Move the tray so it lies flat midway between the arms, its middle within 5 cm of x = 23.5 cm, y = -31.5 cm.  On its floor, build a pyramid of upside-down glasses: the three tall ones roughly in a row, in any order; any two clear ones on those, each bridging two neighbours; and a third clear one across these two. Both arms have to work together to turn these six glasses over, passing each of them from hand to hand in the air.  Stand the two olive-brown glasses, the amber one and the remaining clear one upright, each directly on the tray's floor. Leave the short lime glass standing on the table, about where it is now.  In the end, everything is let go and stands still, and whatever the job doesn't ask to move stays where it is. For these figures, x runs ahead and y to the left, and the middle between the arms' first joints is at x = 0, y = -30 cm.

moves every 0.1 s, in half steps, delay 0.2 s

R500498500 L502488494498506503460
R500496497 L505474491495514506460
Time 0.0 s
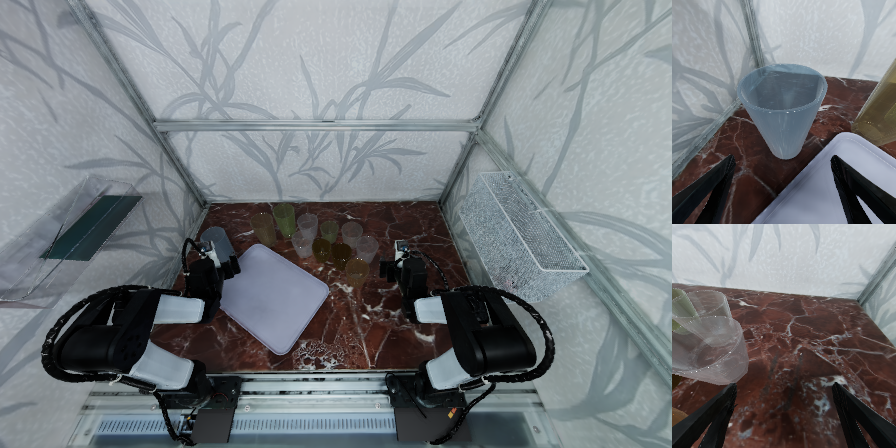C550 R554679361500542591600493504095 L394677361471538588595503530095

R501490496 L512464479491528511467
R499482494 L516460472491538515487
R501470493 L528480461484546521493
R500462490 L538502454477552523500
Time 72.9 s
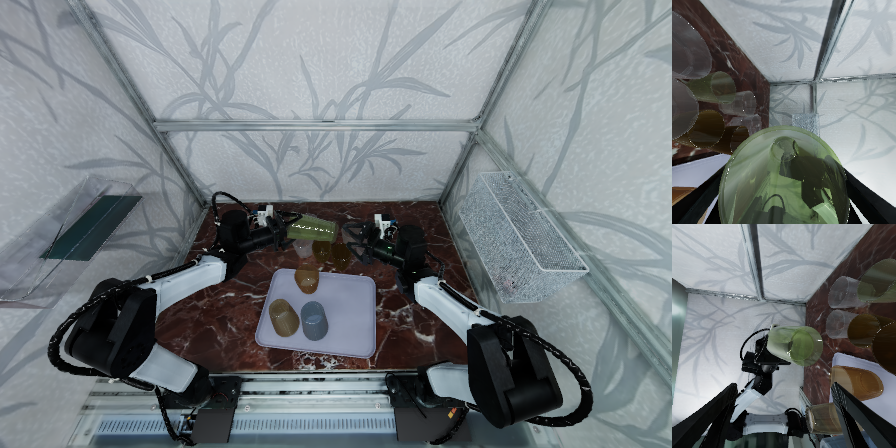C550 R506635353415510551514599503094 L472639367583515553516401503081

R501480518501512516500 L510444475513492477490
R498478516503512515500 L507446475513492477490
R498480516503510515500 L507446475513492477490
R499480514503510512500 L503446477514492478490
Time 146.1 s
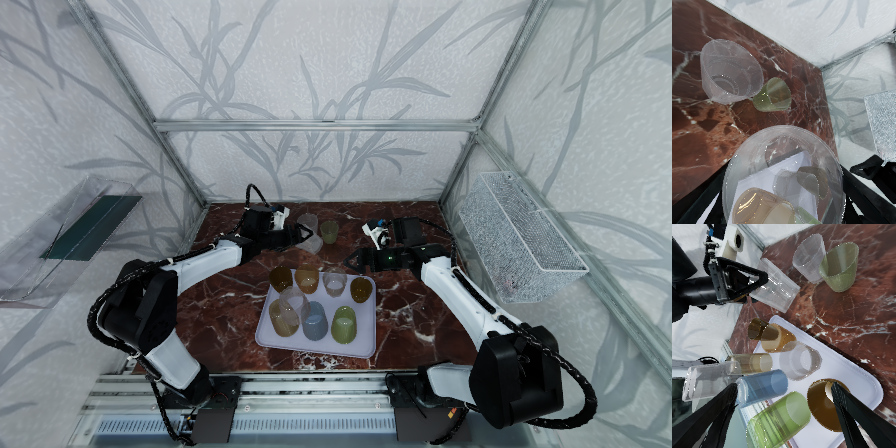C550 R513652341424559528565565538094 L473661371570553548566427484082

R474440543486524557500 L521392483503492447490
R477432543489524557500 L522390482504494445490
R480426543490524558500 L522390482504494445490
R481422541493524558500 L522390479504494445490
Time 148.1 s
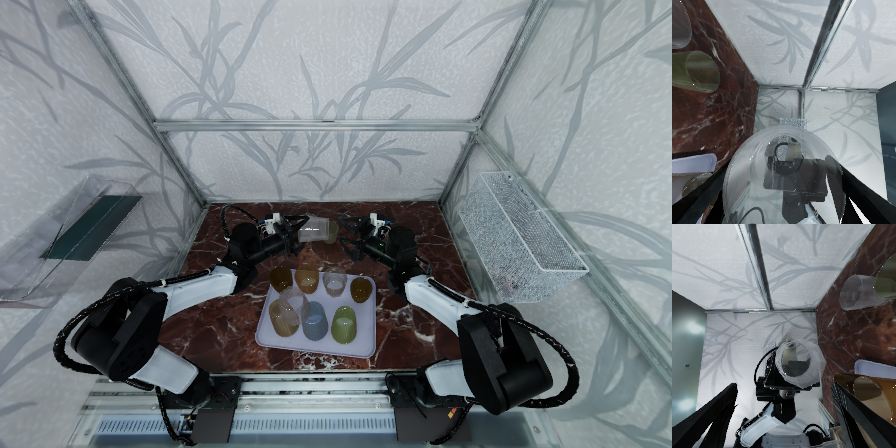C550 R502633357419504558502600497094 L479639364581506559503400507082

R498494503 L501464496510500493490
R499494502 L500484500
R499496502
R500498503
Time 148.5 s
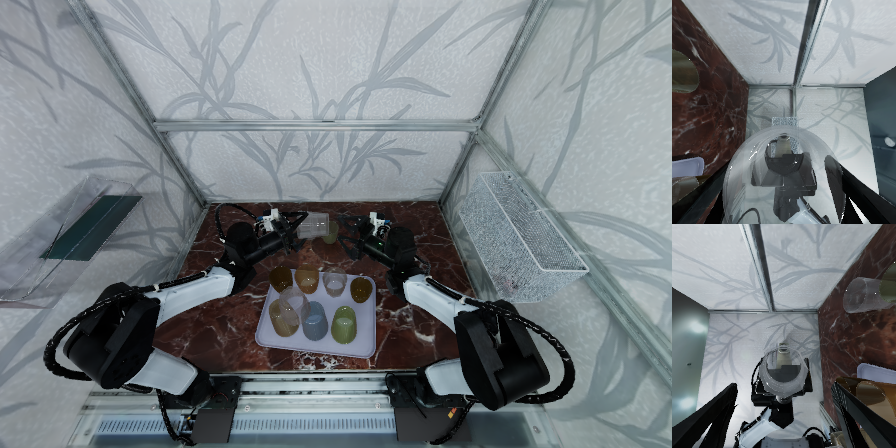C550 R501632357419502559501600499094 L479632362581499559499400501082

hold
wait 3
R483498509
R465496516
R451494521
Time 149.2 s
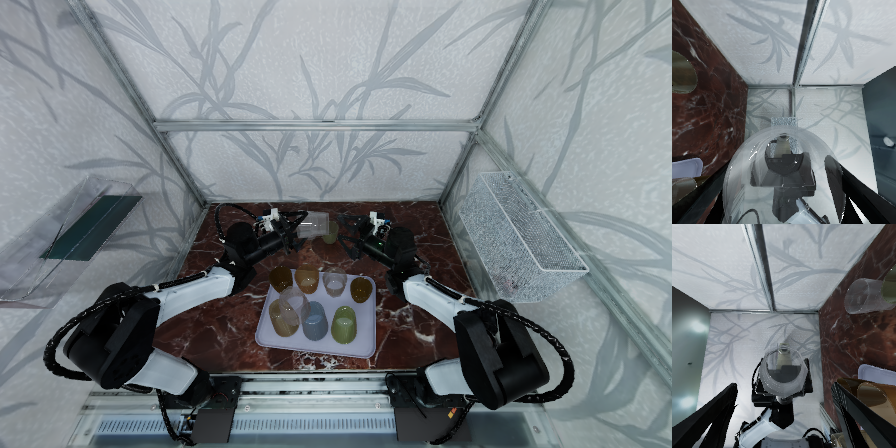C550 R501633358419501559501600499094 L479631362581499559498400500082

R451488521
R461488521
R471488518
R476490514
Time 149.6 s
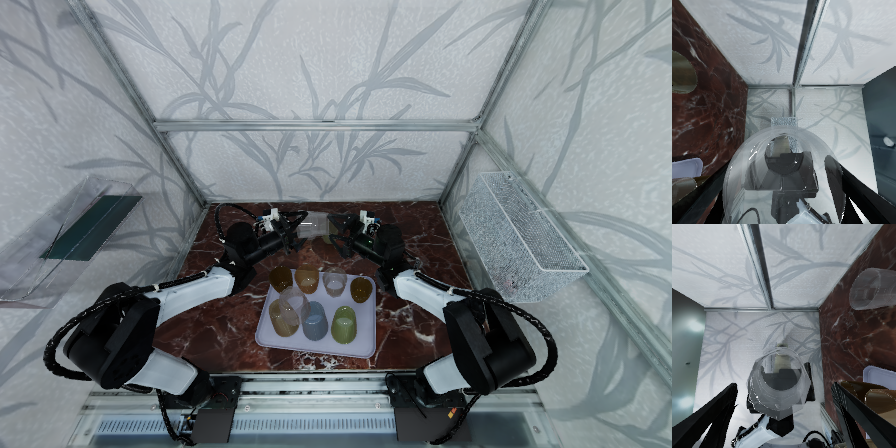C550 R493633360418502558501600498094 L479631362581499559498400500082

R480490513
R481490511
R484492511
R484490511
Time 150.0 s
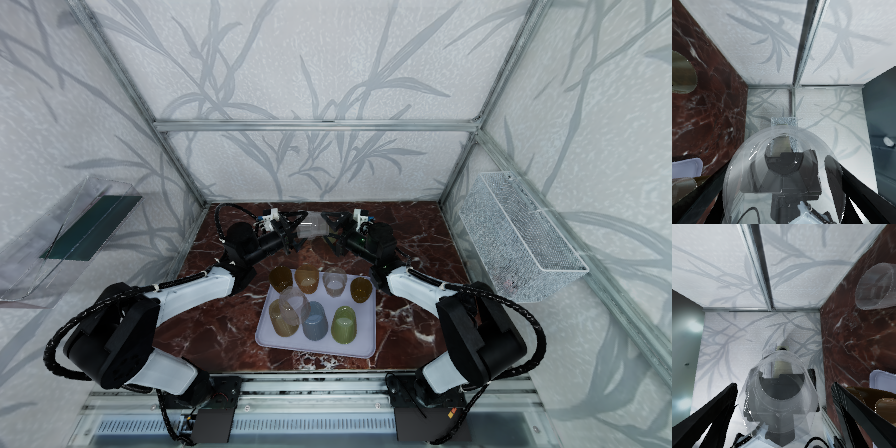C550 R489633361419502558501600499094 L479631362581499559498400500082

R483492509
R487490507
R491492505
R496492505
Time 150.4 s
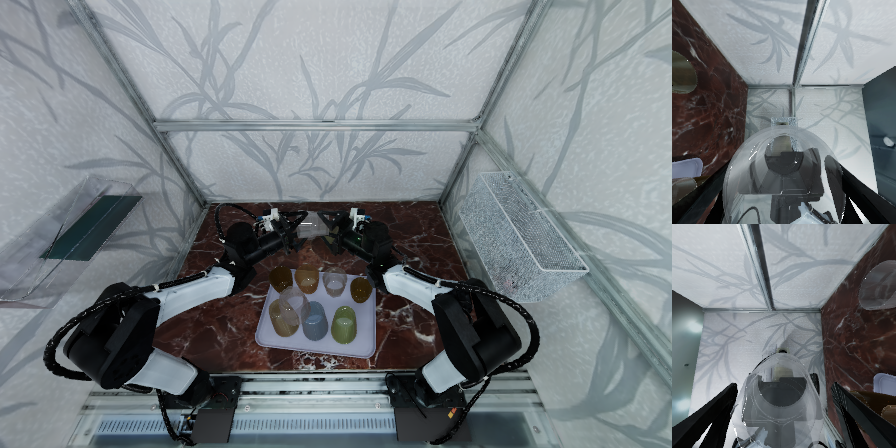C550 R487633362419501559501600499094 L479631362581499559498400500082

R496494505
R498494503
R498494503
R498496503
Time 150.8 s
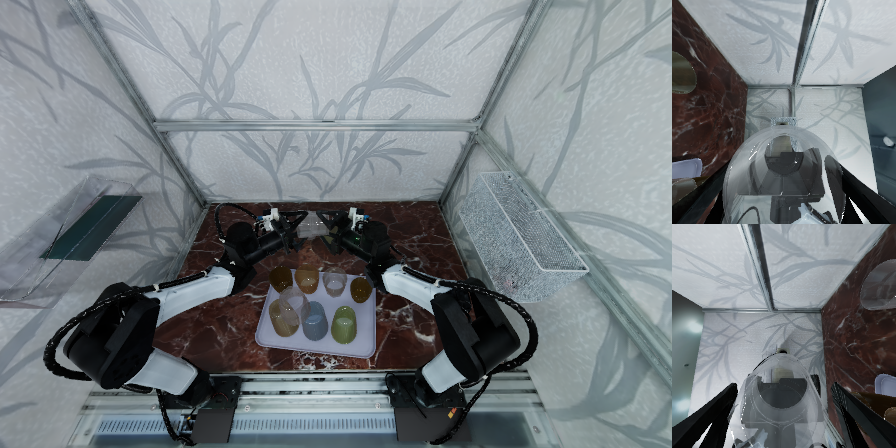C550 R486633362419501559501600499094 L479631362581499559498400500082

L500504500
hold
hold
hold
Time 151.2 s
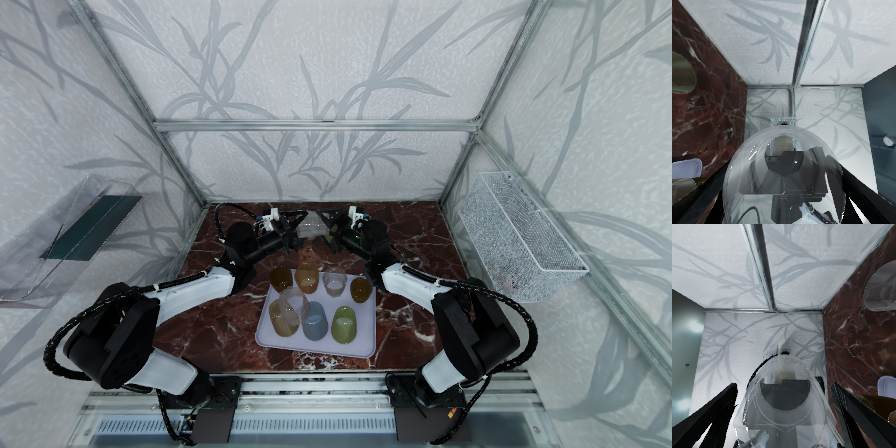C550 R486632363419501559501600499094 L479631362581499559498400500082

hold
hold
hold
R500498500500498500462
R500498500500500500462 L500504500
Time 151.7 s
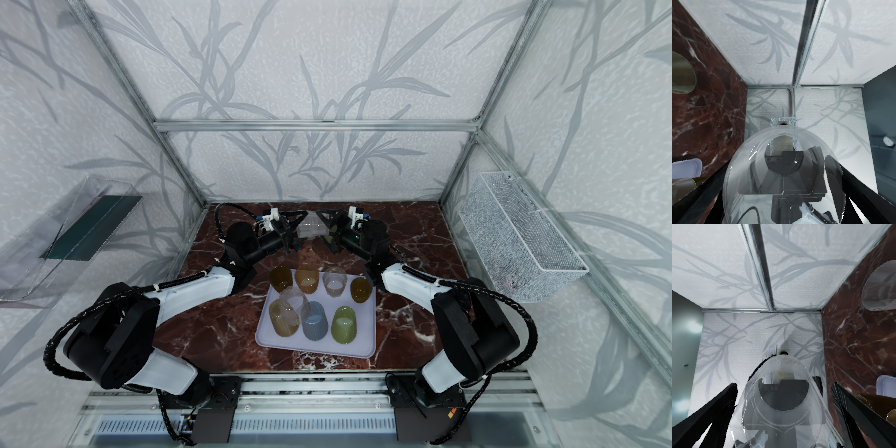C550 R486632363419502559501600499094 L479631362581499559498400500082

R498498499500498500480
R501500498500498500484
R500500497500498500484
R501500498500500500484
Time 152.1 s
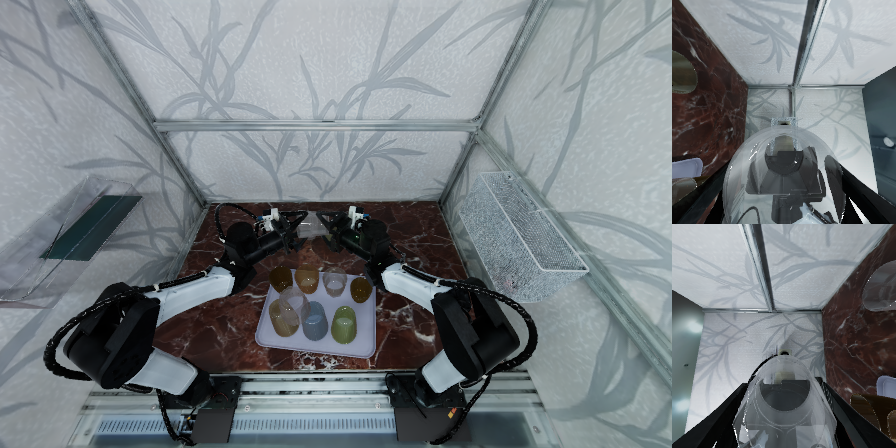C550 R486632363419501559501600499073 L479631362581499559498400501082

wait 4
L500502500502500501514
L500502500502500501514
L500502500502500501511
hold
R501494498
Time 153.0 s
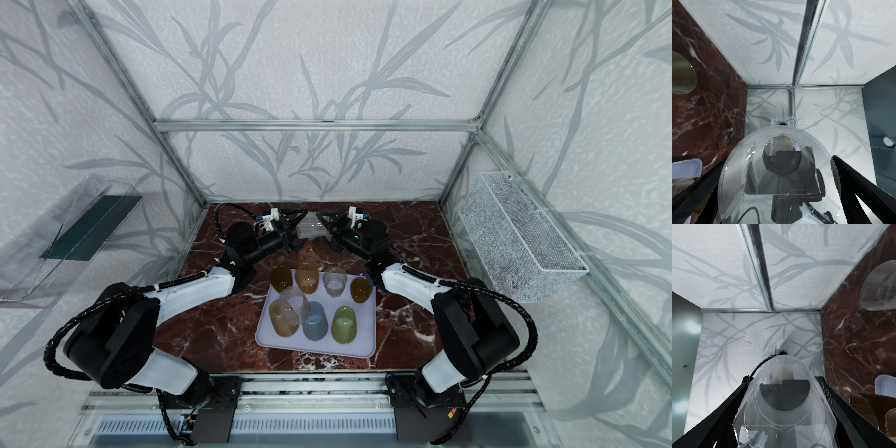C550 R486632363419502559502600498073 L479631362581499559498400500094

R500494500 L500504500
R500494500
R500494497
R520494500 L479504494
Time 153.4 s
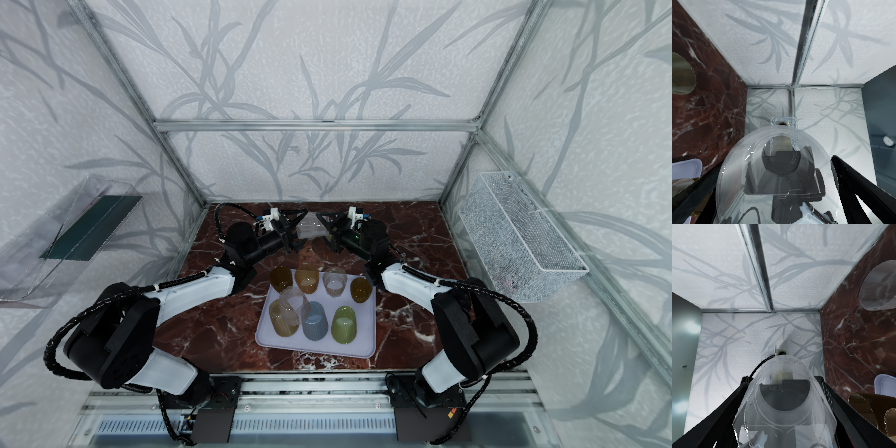C550 R486633363419503559502600498073 L479631362581499559498400500094

R542494502 L457504487
R552492485509492489490 L444520497503504510500
R556484467516486477490 L434528510511508516500
R533474444523478467490 L454526517520516526500
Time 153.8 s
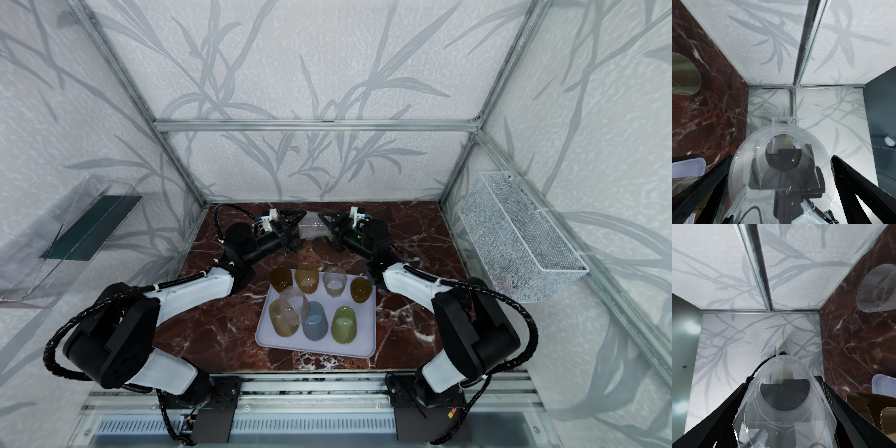C550 R489633364420503559503600498073 L477633363580500559500400501094

R511478430523472460490 L474534518524524534500
R498496428520472455490 L494540521525528540500
R493506431517472452490 L499540524525530542500
R490500434518472453490 L496542525527528544500
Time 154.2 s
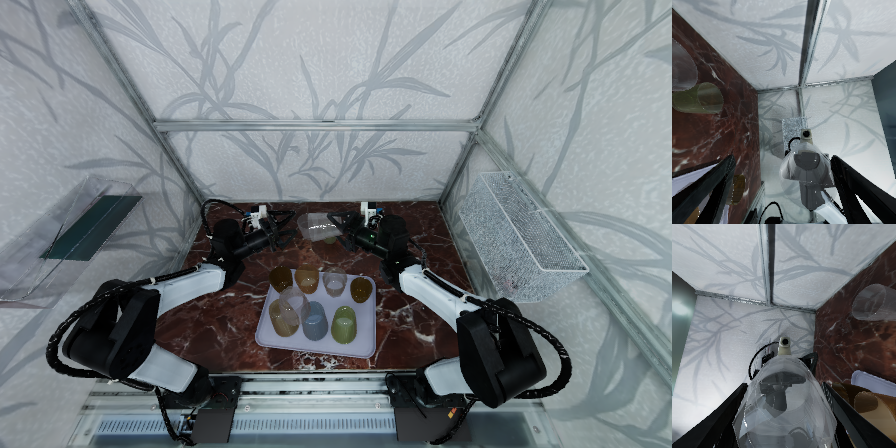C550 R495628358416508554516598511073 L468637367583504556511401490094

R489492436521472453490 L494548524526528545500
R487492432521472453490 L494554524523528546500
R489494429519472452490 L494556524522528547500
R493500427518474451490 L492556524520528546500
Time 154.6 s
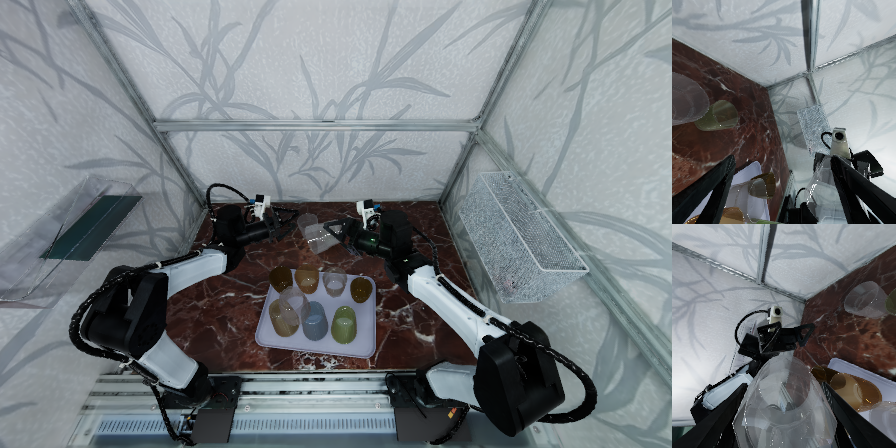C550 R494626349413523545537589527073 L468641374588514546530410469094

R495502428518476451490 L490558520520526546500
R499504429518476451490 L488562519519526545500
R503506431518478451490 L487564517517526546500
R507506432518478451490 L487564517517526546500
